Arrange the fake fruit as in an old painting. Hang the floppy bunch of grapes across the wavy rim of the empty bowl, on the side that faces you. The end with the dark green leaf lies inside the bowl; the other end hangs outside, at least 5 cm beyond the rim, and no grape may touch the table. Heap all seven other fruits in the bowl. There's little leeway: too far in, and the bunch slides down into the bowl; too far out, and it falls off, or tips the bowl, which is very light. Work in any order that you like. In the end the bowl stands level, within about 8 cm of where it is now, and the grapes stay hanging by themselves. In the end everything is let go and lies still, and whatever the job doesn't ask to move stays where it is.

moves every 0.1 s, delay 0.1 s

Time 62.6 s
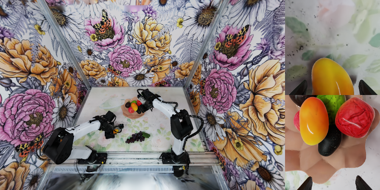C550 R509695369463588531575508566063 L440718327517599503523499403079

R531478479522473529500 L501504500
R530476477526472530500 L500504499
R527476476528471530500 L500503499
R526477475529472529500
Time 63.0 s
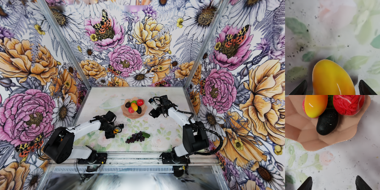C550 R524695362441572536563513576063 L440719327516599502523498403079

R522479475528474526500
R520481474528475524500
R512484476523479519500
R506489478518483514500
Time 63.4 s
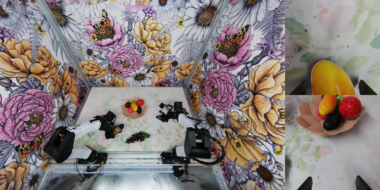C550 R536693357424551540549506587063 L440719327517599502523498403079

R497493482510487510500
R492495484505490508500
R492494488502493507500
R493495490501495507500
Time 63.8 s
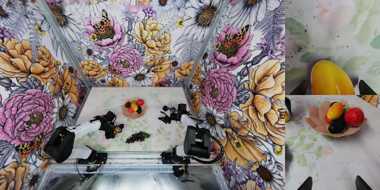C550 R537692354419545538541498591063 L440719327517599502523498403079

R494496490500496507500
R494496491499497506500
R496496493499498505500
R497497495499498504500
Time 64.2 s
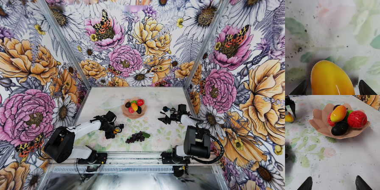C550 R536692352417542536539500592063 L440719327517599502523498403079

R498498497
R499499498
hold
hold
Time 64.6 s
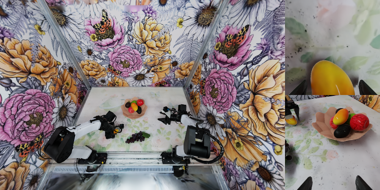C550 R535691352415540535538501592063 L440719327517599502523498403079

hold
L501500500500500500460
L501500500500500500460
L500500500500500500460
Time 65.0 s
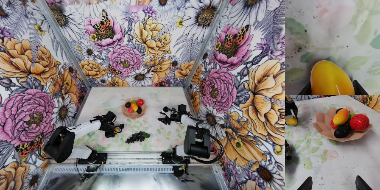C550 R535691352415540535538501592063 L440719327517599502523498403050

L500499501500500500460
L500499501500500500460
L501499501500500500460
L501482501
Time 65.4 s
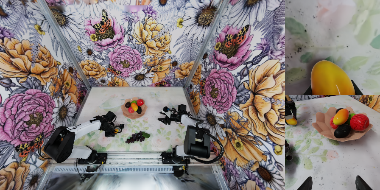C550 R535691352415540535538501592063 L440719326516599501523497403049

L501464501
L502441507501499500490
L503426509502497500490
L509437524501494501490
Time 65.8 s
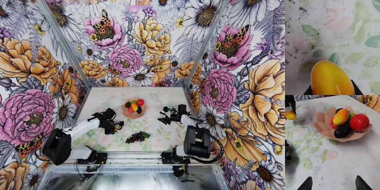C550 R535691352415540535538501592063 L443701333519598507524502403049

L513455535500491502490
L517480548499489503490
L520495558500488503490
L522498564503487502490
